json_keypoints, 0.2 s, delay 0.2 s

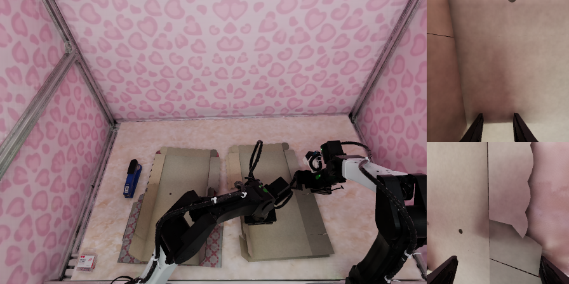R 358 -238 33, 21 40 -89, 1 -91 -41, 86. L 253 -60 20, 17 -9 -98, 0 -100 9, 31. Camera -100 65 897, 63 2 -78, -3 -100 -5
{"right": {"points": [332.8, -285.7, 140.4, 357.5, -189.5, 54.9, 358.7, -285.8, 11.9]}, "left": {"points": [232.5, -50.2, 137.9, 253.4, -86.1, 22.5, 253.5, -34.8, 18.0]}}

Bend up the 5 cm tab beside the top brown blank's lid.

{"right": {"points": [334.9, -275.7, 149.8, 361.6, -179.5, 64.4, 361.8, -277.4, 21.2]}, "left": {"points": [233.1, -50.9, 129.3, 255.9, -84.8, 13.5, 255.0, -32.6, 9.8]}}
